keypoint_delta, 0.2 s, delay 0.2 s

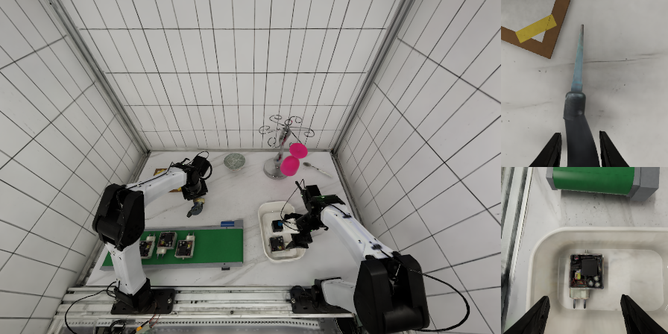R 132 698 245, -50 86 -7, -12 2 99, 73. L -257 739 455, -16 96 24, 91 6 41, 35. Camera 800, 0 76 65, 100 0 0

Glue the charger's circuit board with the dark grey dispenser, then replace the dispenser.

R500500500500501504501501495 L547513483481485530510491540
